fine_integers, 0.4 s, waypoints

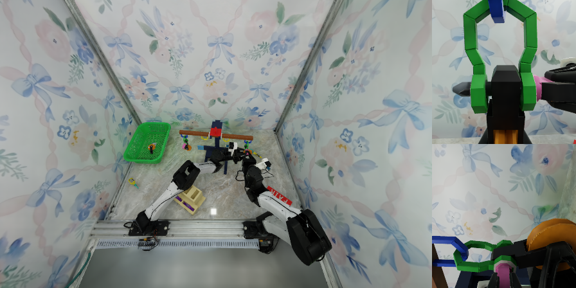R 342 -233 238, 100 -4 1, 0 -6 -100, 9. L 380 -247 192, -4 -93 37, -100 4 -1, 21. Camera -121 -56 898, 63 0 -78, 0 -100 0
34203,-23271,23807,-12264,12110,-12850,872,37975,-24687,19176,9013,-9503,13367,2083

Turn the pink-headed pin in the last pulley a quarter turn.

34401,-23148,23908,-12132,12232,-12546,280,37975,-24687,19176,8951,-9520,13385,4164
